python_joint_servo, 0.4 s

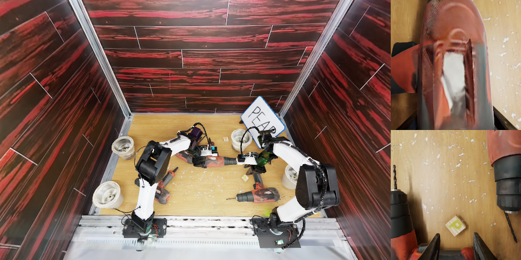R joints 4 91 60 -62 -27 -85, 248 -206 90, -8 46 -89, 100 1 -9, 39. L joints -31 120 84 -40 29 57, 331 11 34, -8 -51 -86, -100 5 6, 69. Camera -134 62 897, 63 0 -78, 0 -100 -1
right.servo_j([0.067, 1.580, 1.056, -1.075, -0.478, -1.476])
right.gripper.move(0.039)
left.servo_j([-0.546, 2.096, 1.458, -0.690, 0.508, 0.999])
left.gripper.move(0.069)

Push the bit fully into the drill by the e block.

right.servo_j([0.035, 1.663, 1.158, -1.110, -0.424, -1.573])
right.gripper.move(0.040)
left.servo_j([-0.590, 1.973, 1.289, -0.679, 0.559, 0.968])
left.gripper.move(0.028)
